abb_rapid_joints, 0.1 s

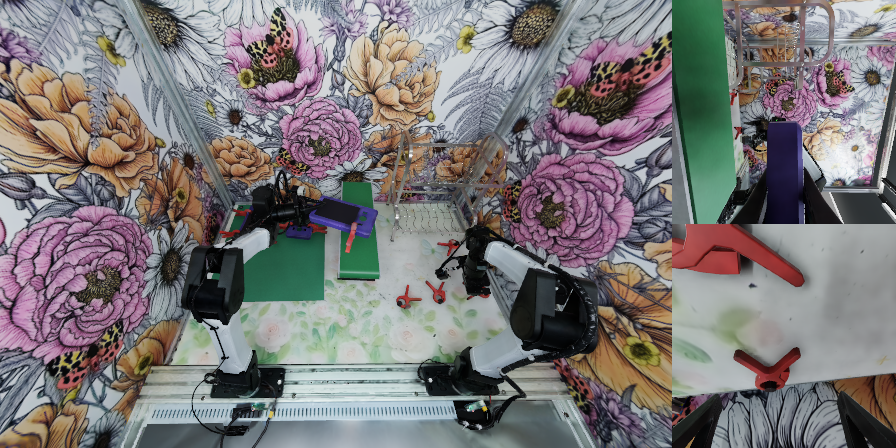R joints -14 95 61 -48 17 -100, 285 -428 66, 3 -32 -95, 99 -9 7, 92. L joints -6 111 73 38 72 -91, 453 99 275, 23 -97 -1, 0 -1 100, 22. Camera -65 58 796, 65 -1 -76, -1 -100 0
T_ROB_R: MoveAbsJ [-14.0,95.4,60.7,-48.2,17.4,-99.8], vmax, fine, tool0;
T_ROB_R: g_MoveTo 92.4;
T_ROB_L: MoveAbsJ [-5.7,110.7,73.3,38.3,71.6,-90.9], vmax, fine, tool0;
T_ROB_L: g_MoveTo 21.9;

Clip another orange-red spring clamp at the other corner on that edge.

T_ROB_R: MoveAbsJ [-14.1,98.4,60.3,-49.1,19.8,-98.4], vmax, fine, tool0;
T_ROB_R: g_MoveTo 92.8;
T_ROB_L: g_MoveTo 0.0;
